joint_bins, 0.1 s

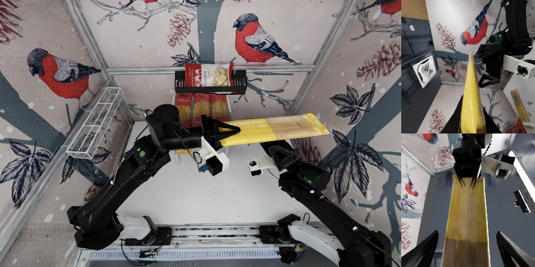R joints 22 56 40 77 -38 -109, 170 -128 524, 13 71 69, -95 -10 28, 94. L joints -49 76 103 -24 36 84, 166 -33 555, 10 -99 2, -10 -3 -99, 17. Camera -118 58 900, 64 0 -77, -1 -100 -1

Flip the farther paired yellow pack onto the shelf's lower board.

128 128 128 128 128 127 254 128 128 130 126 128 129 0
